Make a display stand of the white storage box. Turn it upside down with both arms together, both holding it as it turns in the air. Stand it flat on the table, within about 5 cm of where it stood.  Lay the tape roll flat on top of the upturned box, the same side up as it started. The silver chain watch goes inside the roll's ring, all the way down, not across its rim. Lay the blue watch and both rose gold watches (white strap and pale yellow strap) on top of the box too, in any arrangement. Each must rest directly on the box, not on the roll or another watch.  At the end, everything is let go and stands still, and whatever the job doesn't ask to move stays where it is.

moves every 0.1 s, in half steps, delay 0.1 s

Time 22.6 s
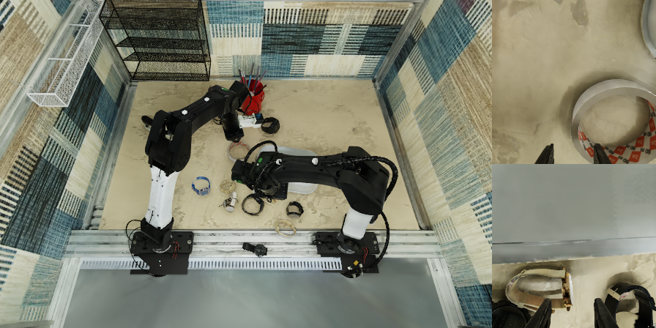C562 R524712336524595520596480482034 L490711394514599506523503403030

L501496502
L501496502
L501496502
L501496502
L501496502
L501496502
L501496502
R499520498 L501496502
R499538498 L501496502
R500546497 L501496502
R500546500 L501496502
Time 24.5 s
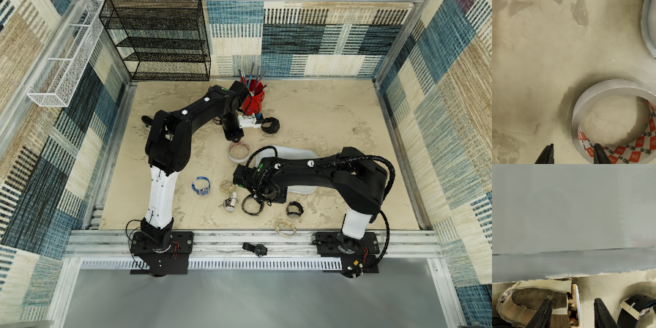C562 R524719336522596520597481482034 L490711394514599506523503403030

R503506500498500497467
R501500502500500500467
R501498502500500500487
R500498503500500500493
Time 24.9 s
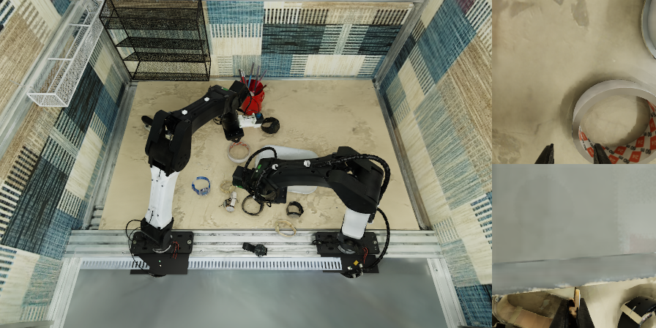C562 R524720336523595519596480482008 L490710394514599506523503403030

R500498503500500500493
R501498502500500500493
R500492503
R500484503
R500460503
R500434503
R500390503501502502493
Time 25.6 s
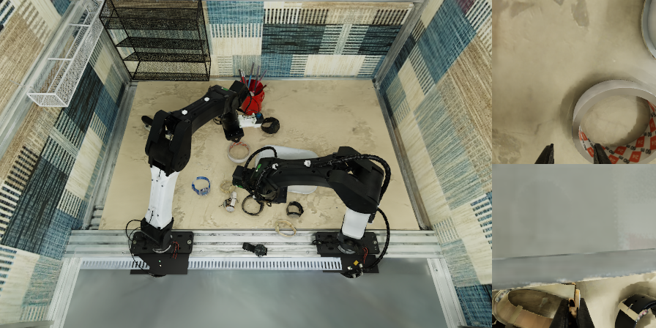C562 R524718336525595519596479483008 L490710394514599506523503403030

R500356503502506503493
R523344513501510502493
R548350523499514498493
R580400535497516492493
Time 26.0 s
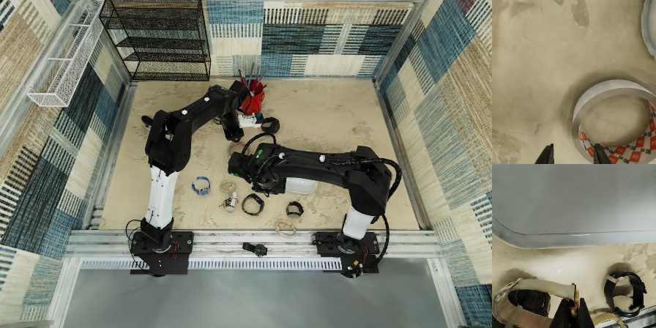C562 R522698339520596520597484479008 L490710394514599506523503403030

R594440547495514491493
R595468548497510492493
R566478533
R562482535500500497493
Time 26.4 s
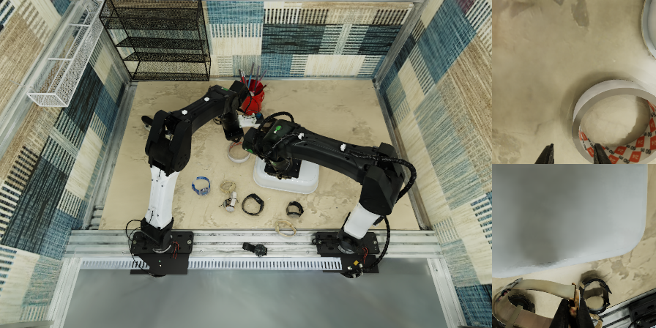C562 R535692347525596515593480470008 L490710394514599506523503403030

R561484544502500499493
R574484557502504499493
R577484564506506501493
R570484562506504501493
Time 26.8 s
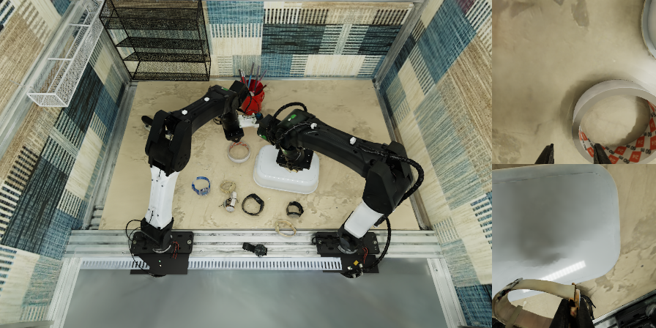C562 R546692355526596511591479465008 L490710394514599506523503403030

R561486556507500500493
R545484546507498500493
R536492538508498501493
R531498534508498501493
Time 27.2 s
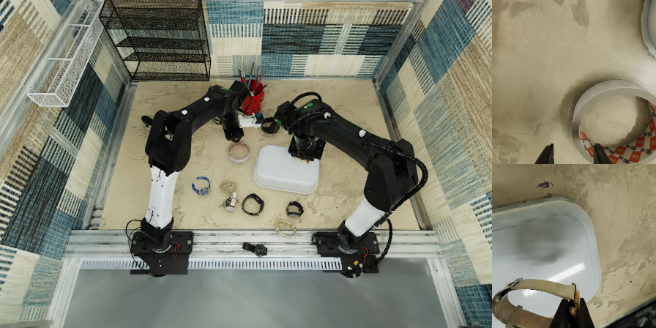C562 R552692360526596510590479463008 L490710394514599506523503403030

R527504532507500500493
R526504528507500500493
R521504524507500500493
R519504521506500498493
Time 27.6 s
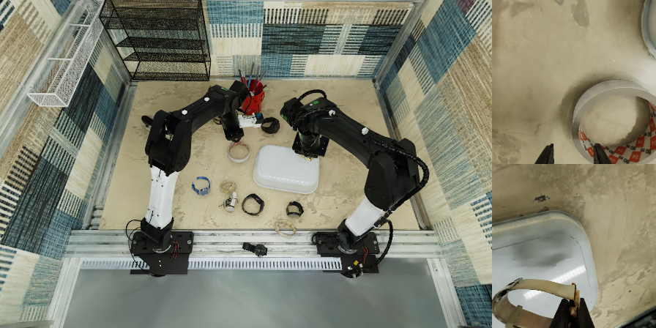C562 R555694364525596510590480462008 L490710394514599506523503403030

R519504521506502498493
R519504521506502498493
R520506520505502496493
R518504517
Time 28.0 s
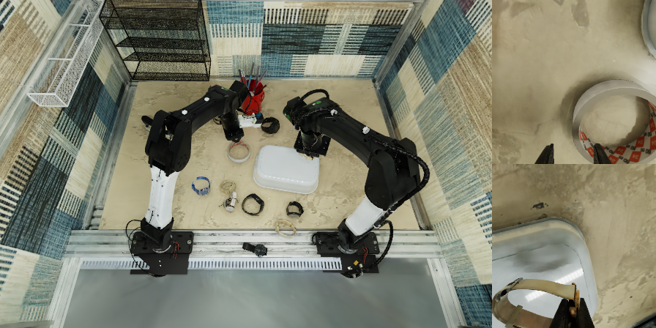C562 R557695365525596511590481460008 L490710394514599506523503403030

R514502515
R511500511
R512500509
R512498509
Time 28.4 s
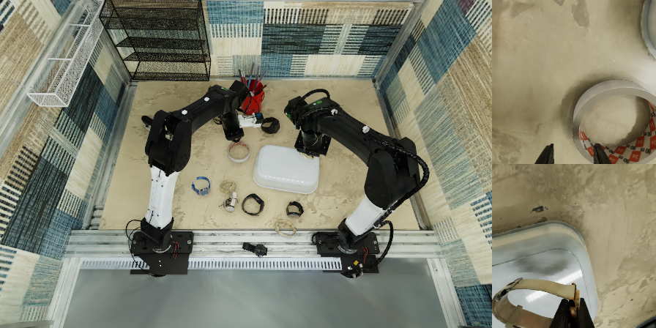C562 R557696366525596511590481460008 L490710394514599506523503403030

R512498509
R512498509
R508498507
R504498505
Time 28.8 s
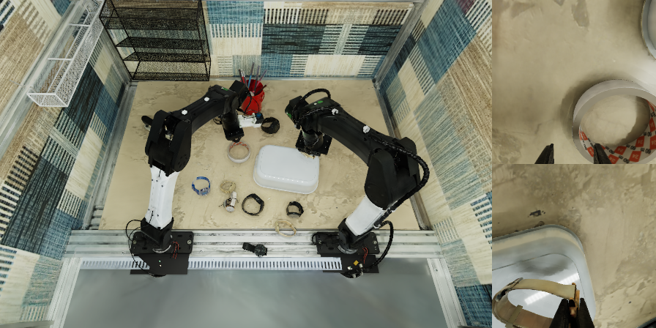C562 R558696367526596512590480460008 L490710394514599506523503403030

R500500500
hold
hold
R499518498500494500493 L499524498
R498534497500488500493 L499546498500498500500
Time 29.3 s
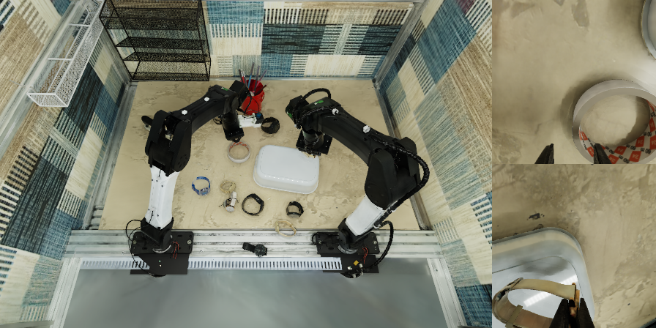C562 R558696367527595513590480461008 L490710395515599507523503403030

R499540498501484502493 L498560497
R495532504502484503493 L495566494
R491516512506488505493 L496552495
R490504513506492505493 L498546497
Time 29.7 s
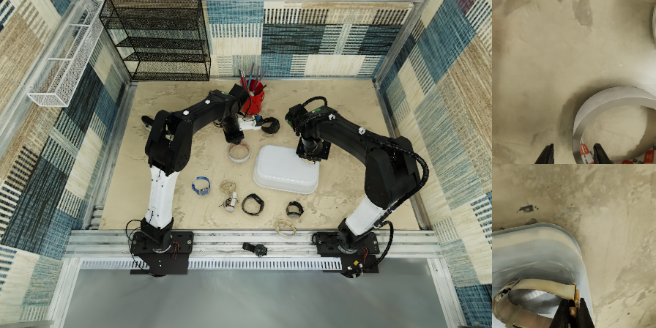C562 R559703366528595513592478468008 L491715395516598509523505403030

R490502507506494505493 L495540494494498502500
R492502503504496505493 L493538490492498503500
R492500503504498505493 L492538486491498505500
R494500502 L491538485491498505500
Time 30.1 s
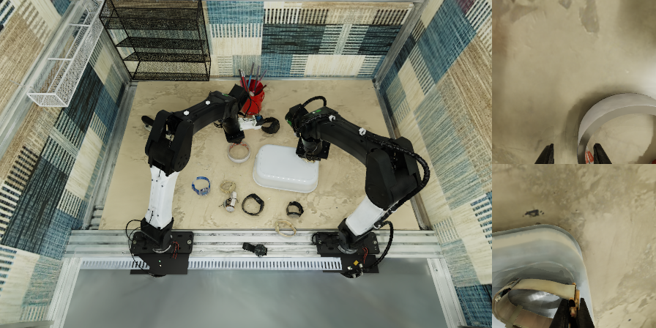C562 R559703366527595514592478469008 L491715396517598511524506403030

R493500500502498503519 L491538485491498505500
R493500500501498504519 L491538485491498505500
R494498499501500504514 L492534486491500505470
R496492501 L494528492492500503470
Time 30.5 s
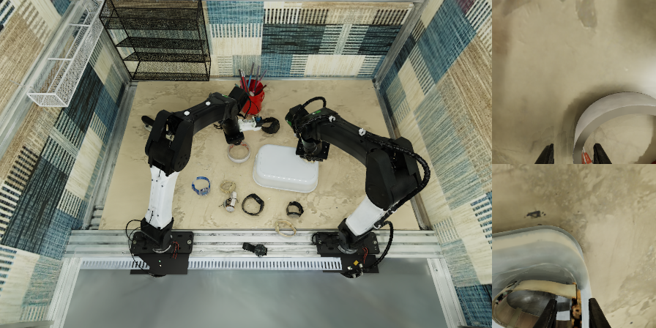C562 R559704367526595515593479469026 L490717395516598509524505403011

R493484498 L496522495495500504489
R493476498 L496520495494500502495
R489448499 L496518495494500502495
R483422501 L496518495494500502495
